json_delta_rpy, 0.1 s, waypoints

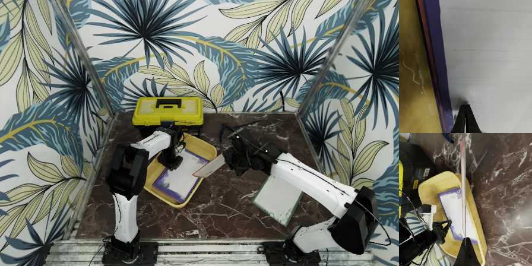R 293 -64 195, 44 33 -84, -65 -53 -54, 1. L 346 178 34, -5 1 -100, -49 -87 2, 0. Camera -112 55 883, 62 -1 -78, -1 -100 1

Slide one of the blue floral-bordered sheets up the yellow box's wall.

{"right": {"position": {"x": 73.0, "y": -91.8, "z": 0.8}, "rotation": {"roll": 2.4, "pitch": -5.0, "yaw": -11.8}, "grip": 0.00}, "left": {"position": {"x": 7.3, "y": 0.0, "z": -7.3}, "rotation": {"roll": 0.0, "pitch": -1.6, "yaw": -1.1}}}
